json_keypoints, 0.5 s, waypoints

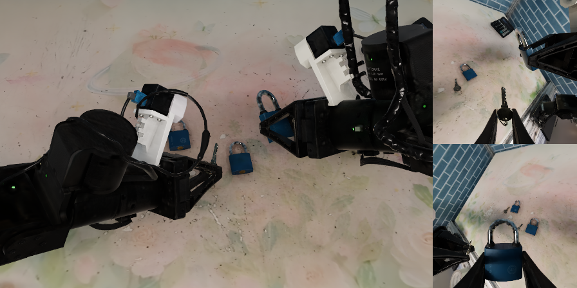R 252 -83 208, 40 72 -57, 52 -69 -51, 45. L 193 11 184, 47 -74 -48, -48 -67 56, 19. Camera -117 -12 716, 56 2 -83, 2 -100 -1
{"right": {"points": [203.9, -169.8, 276.1, 235.3, -61.2, 224.5, 268.9, -105.8, 191.7]}, "left": {"points": [136.8, 100.2, 242.1, 183.6, -1.8, 195.4, 202.4, 24.2, 173.6]}}

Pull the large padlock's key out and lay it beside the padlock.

{"right": {"points": [171.8, -150.9, 210.1, 217.6, -98.9, 111.7, 224.2, -117.2, 107.1]}, "left": {"points": [109.6, 64.7, 213.8, 155.8, 3.8, 119.7, 166.0, 34.3, 110.9]}}
